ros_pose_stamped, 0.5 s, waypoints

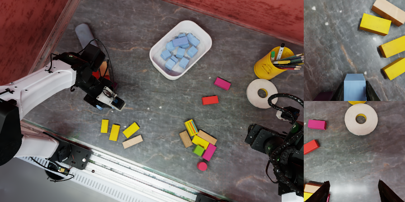R 294 -311 143, 51 -2 -86, -2 -100 1, 72. L 228 202 54, -11 -46 -88, -97 23 0, 29. Camera 125 13 786, 21 7 -97, 35 -94 1
right_pose: {position: {x: 0.2938, y: -0.3112, z: 0.1425}, orientation: {x: 0.964, y: -0.011, z: 0.264, w: 0.006}}
right_gripper: {position: 0.0723}
left_pose: {position: {x: 0.2279, y: 0.2016, z: 0.0540}, orientation: {x: 0.604, y: -0.759, z: 0.149, w: 0.191}}
left_gripper: {position: 0.0292}

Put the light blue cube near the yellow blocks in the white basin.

right_pose: {position: {x: 0.2937, y: -0.3112, z: 0.1425}, orientation: {x: 0.964, y: -0.011, z: 0.264, w: 0.006}}
right_gripper: {position: 0.0722}
left_pose: {position: {x: 0.3935, y: 0.1132, z: 0.1157}, orientation: {x: 0.786, y: -0.527, z: 0.281, w: 0.158}}
left_gripper: {position: 0.0181}
